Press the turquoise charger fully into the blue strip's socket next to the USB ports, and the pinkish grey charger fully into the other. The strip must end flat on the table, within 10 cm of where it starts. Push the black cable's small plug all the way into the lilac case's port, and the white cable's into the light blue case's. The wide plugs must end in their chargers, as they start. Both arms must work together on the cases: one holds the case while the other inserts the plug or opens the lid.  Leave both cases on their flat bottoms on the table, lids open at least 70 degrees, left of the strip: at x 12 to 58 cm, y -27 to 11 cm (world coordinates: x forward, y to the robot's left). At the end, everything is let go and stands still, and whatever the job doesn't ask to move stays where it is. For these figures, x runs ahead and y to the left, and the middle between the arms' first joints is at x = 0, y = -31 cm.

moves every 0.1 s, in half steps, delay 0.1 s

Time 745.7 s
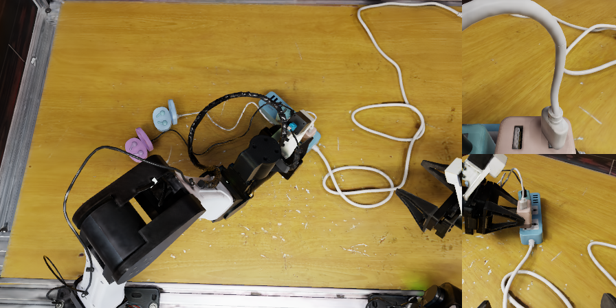C571 R578661289435534568573501569073 L537685320568535565569499428040

L491518495
L491524493499498504490
L491526491499498504490
L488530490497498507490
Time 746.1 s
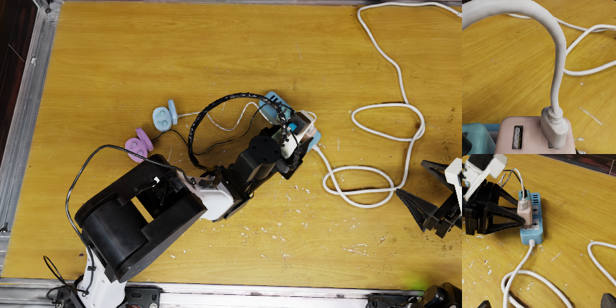C571 R578661289435534568573501569073 L537685320568534565569499428040

L488534488495498509490
L488538486493498509490
L485544484494498511490
L483550482492498511490
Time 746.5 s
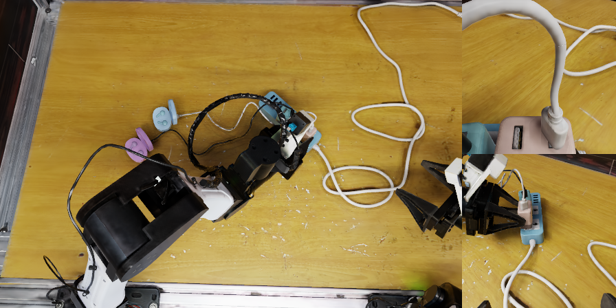C571 R578661289435534568573501569073 L537685320568534565569499428040

L483550482492498513490
L481556481490498514490
L500500500500500500490
hold
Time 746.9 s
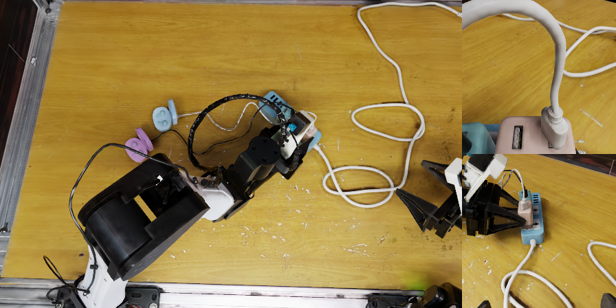C571 R578661289435534568573501569073 L537685321568533565569499428040

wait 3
L495524493497498507490
L490544485494498513490
L483570482489498518490
L476594479483498523490
L470614474478498530490
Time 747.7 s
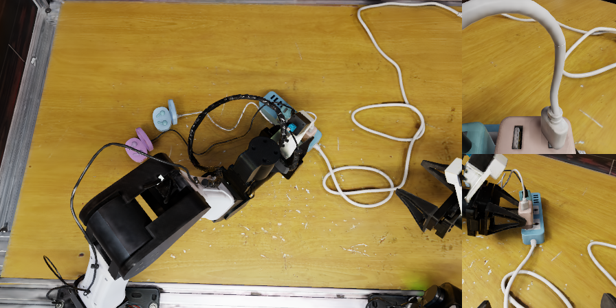C571 R578661289435534568573501569073 L537685321569532565569499428040

L465636469473498535490
L462634468468498540490
L462632468465498544490
L460628464466498542490
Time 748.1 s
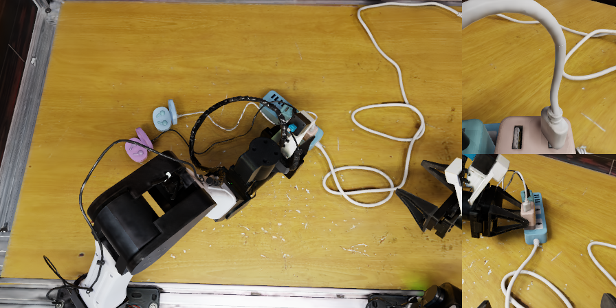C571 R578661289435534568573501569073 L538686322569531566569499428040

L458624462469498537490
L455624459475498532490
L455624459480498527490
L453624459482498527490
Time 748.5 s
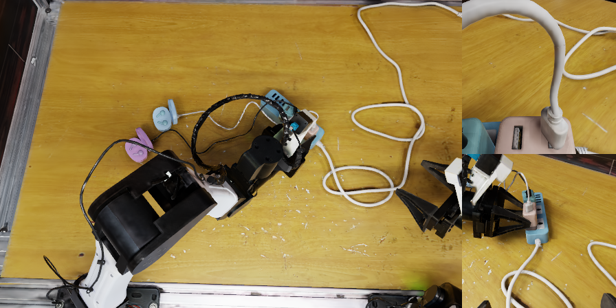C571 R578661289435534568573501569073 L539687322569531566569499428040

L455622459480498527490
L455622461473500535490
L458622462466500542490
L467590469473498535490
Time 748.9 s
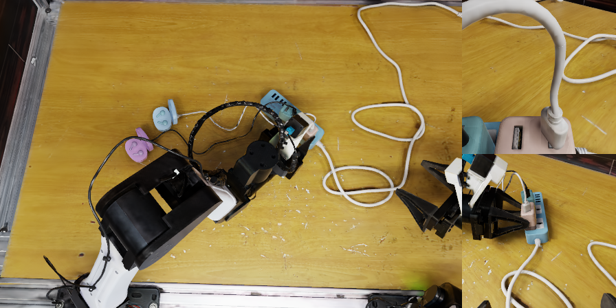C571 R578661289435534568573501569073 L538687322570526567569499428040

L474556478482498525490
L483526484489498518490
L491498493494498511490
L493500493495498509490
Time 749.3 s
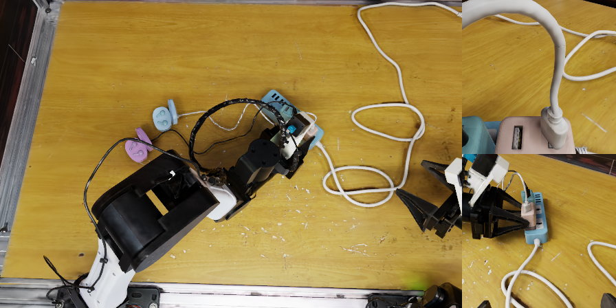C571 R578661289435534568573501569073 L538687322569530566569499428040

L493502493497498507490
L493500493497498507490
L493500493497498507490
L493500493497498507490
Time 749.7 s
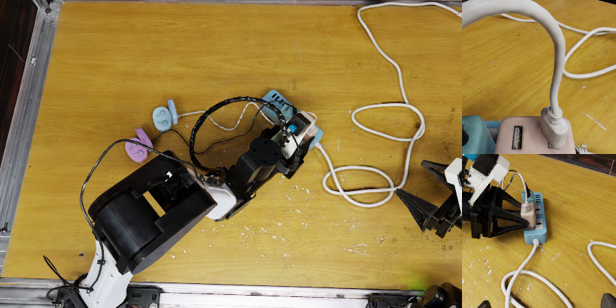C571 R578661289435534568573501569073 L538687321568531566569499428040

L493500493
L495502495
L495502495
L497502494
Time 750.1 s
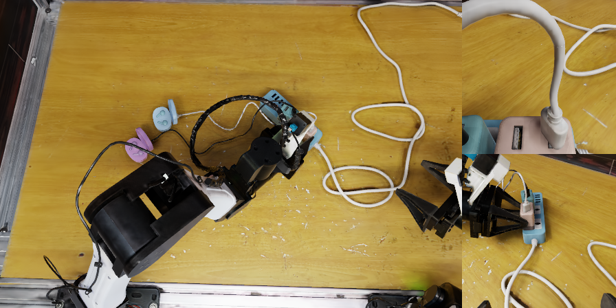C571 R578661289435534568573501569073 L538687321567533566570500429040

L497502496
L497502496
hold
hold
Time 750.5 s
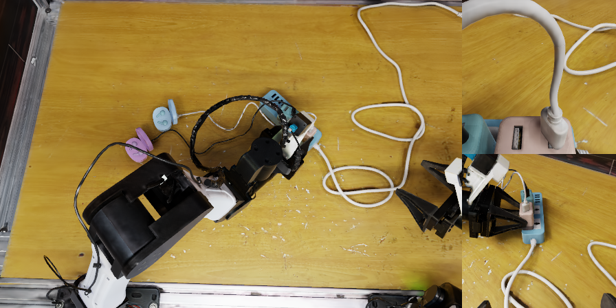C571 R578661289435534568573501569073 L537687321567534566570500429040

hold
hold
L500502500502502500514
L500502500502502500507
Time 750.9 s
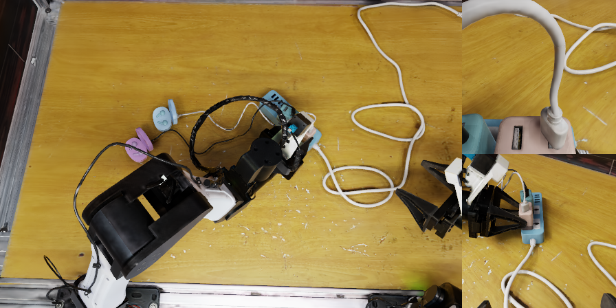C571 R578661289435534568573501569073 L537687321567534566570500429041

hold
L505494503
L505494503
L505494503
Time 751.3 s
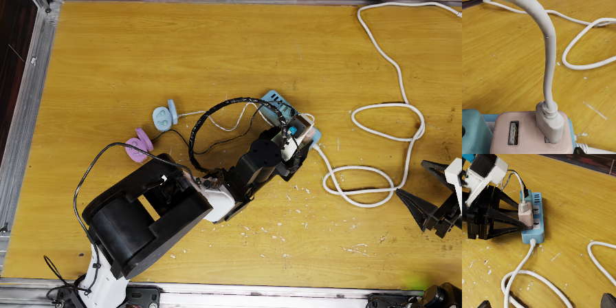C571 R578661289435534568573501569073 L537688320567535566570501429047

L505494505
L495494497
L488496490
L471494472
L457490458
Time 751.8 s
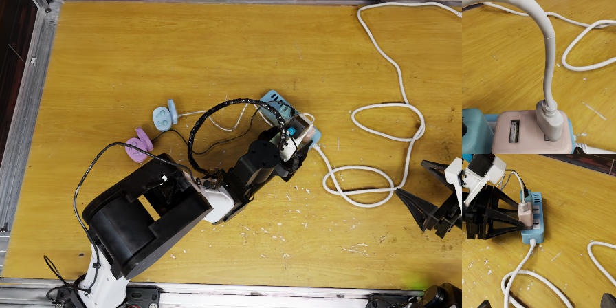C571 R578661289435534568573501569073 L536688319567534566570501429047

L444450444502498498511
L439410437505498493511
L436390431505500491519
L430398430501498496513
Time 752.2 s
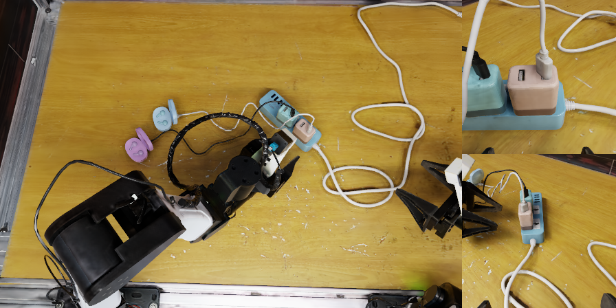C571 R578661289435534568573501569073 L526681310567534566570501428060

L450450451496498503507
L471498472493498507500
L486534490490498512500
L489544492488498512500
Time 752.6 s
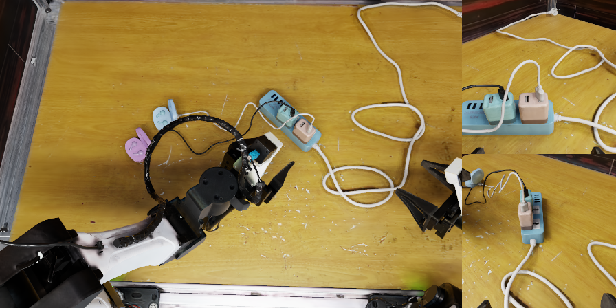C571 R578661289435534568573501569073 L520667303569527567569501428069

L491534493491498509500
L491530493491498508500
L493524495493498505500
L495514497
